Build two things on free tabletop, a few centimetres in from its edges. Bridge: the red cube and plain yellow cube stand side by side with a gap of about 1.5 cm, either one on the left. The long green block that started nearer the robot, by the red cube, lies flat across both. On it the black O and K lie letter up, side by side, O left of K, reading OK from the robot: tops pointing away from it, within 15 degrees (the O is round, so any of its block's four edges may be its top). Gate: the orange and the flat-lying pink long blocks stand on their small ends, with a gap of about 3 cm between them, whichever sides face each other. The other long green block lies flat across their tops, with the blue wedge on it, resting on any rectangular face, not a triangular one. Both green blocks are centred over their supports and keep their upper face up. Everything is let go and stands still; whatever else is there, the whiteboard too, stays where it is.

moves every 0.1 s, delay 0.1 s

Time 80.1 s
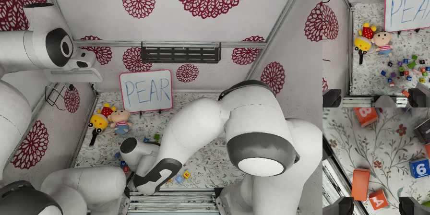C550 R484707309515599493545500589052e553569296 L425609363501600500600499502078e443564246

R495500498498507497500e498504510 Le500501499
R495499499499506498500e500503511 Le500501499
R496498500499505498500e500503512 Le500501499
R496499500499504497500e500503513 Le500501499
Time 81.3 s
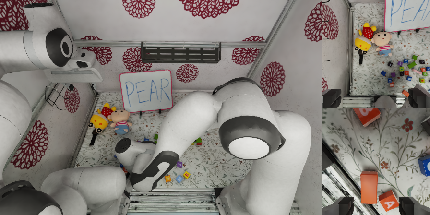C550 R481708306518598488555500584052e552572305 L425609363501600500600499502078e443564246

Re503502511 Le500501499
Re504502511 Le500501499
R497503494499503498500
R497503493499504498500e498506510 Le500501499
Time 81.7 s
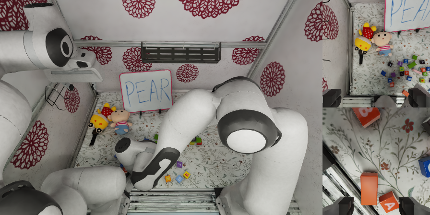C550 R481709306519597487555500583052e552574308 L425609363501600500600499502078e443564246

R496504492499504498500
R497509494499503498500
R498513497
R499515499
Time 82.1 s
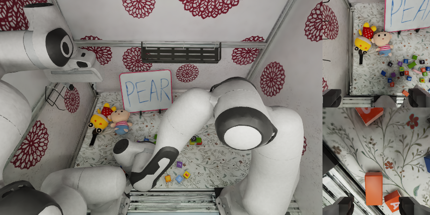C550 R480710304520597486558500581052e551575310 L425609363501600500600499502078e443564246

R499513499
R499512500
R499511501
R499510502
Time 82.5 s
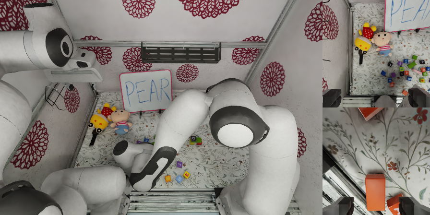C550 R480713303521596484559500581052e549577312 L425609363501600500600499502078e443564246

R499510502
R499509501
R498508501
R498508500
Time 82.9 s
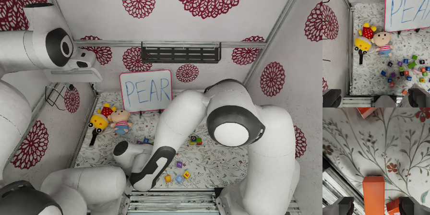C550 R480715304522596484559500581052e548579313 L425609363501600500600499502078e443564246

R498506500
R498505500
R498504500
R498503501
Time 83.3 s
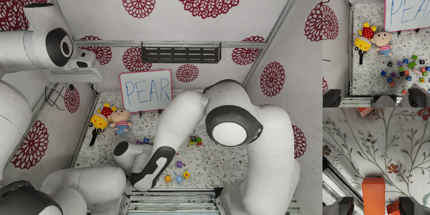C550 R480716304522596484559500581052e548579314 L425609363501600500600499502078e443564246

R498503501
R499502500
R500502499
hold
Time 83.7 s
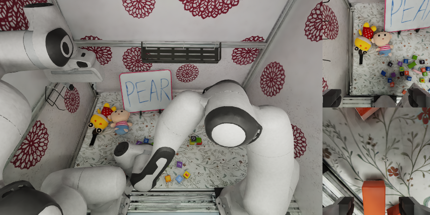C550 R479717304521597485559500581052e547580313 L425609363501600500600499502078e443564246

hold
hold
hold
hold
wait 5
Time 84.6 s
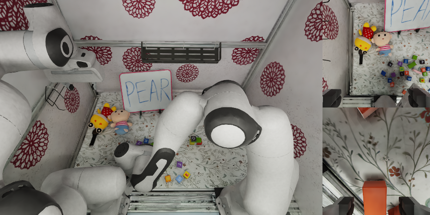C550 R479717304521597485559500581052e547580313 L425609363501600500600499502078e443564246

R499500501
R499502501
R498505501
R498507500
R498510500
R498512499
R498511499
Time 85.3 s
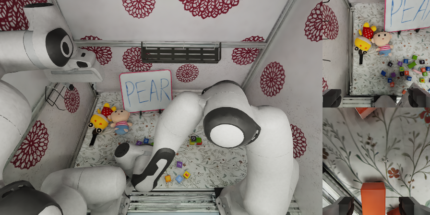C550 R480718304520597486559500581052e547580313 L425609363501600500600499502078e443564246

R497510498
R496507498
R496505499
R495504499
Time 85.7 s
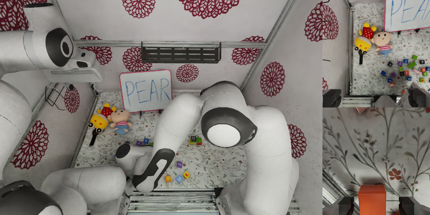C550 R480720304520597485559500581052e546581314 L425609363501600500600499502078e443564246

R495503500
R495503500
R496503500
R497502500499499499469
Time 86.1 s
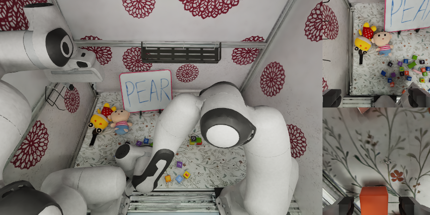C550 R479721304520597485559500581052e545582314 L425609363501600500600499502078e443564246

R499501500499499499469
R500500501500499499483
R501500500500499499492
R502500500500499499492
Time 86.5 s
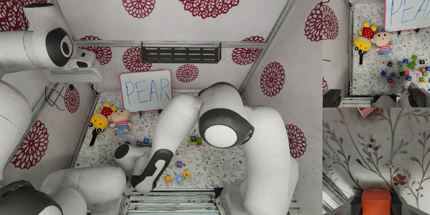C550 R478721304520597485559500581029e544583314 L425609363501600500600499502078e443564246

R502500500500499499492
R504495498
R506490497498499498490
R505482497
R505475497
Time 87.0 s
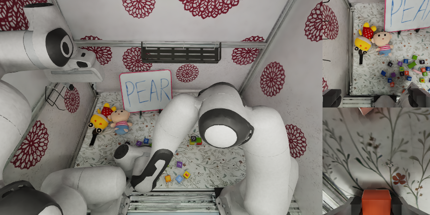C550 R479721304522596485558499581029e545582314 L425609363501600500600499502078e443564246

R503467499499498501490
R503461500499496502490
R506463502500491504490
R510467504500486505490
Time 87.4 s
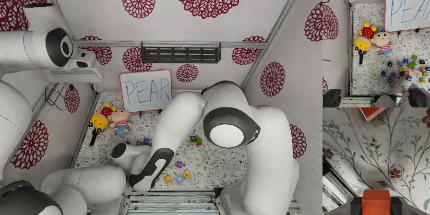C550 R478716304522597487556498583029e547580313 L425609363501600500600499502078e443564246

R516473508501481507490
R519477513502477508490
R520480517503475509490
R520481519503474511490
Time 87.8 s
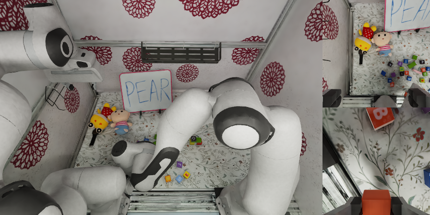C550 R479710307519598492540500592029e551575310 L425609363501600500600499502078e443564246

R520482519502473511490
R521483519502473512490
R522483519502472512490
R523483519501472512490
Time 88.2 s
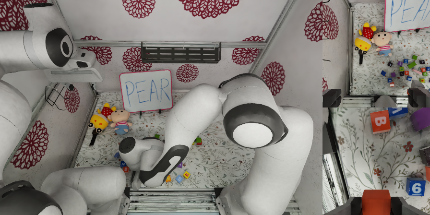C550 R482706313511599497516501599029e557571310 L425609363501600500600499502078e443564246

R524483519501472511490
R524483519500472511490
R524483519500472512490
R525483519499473512490
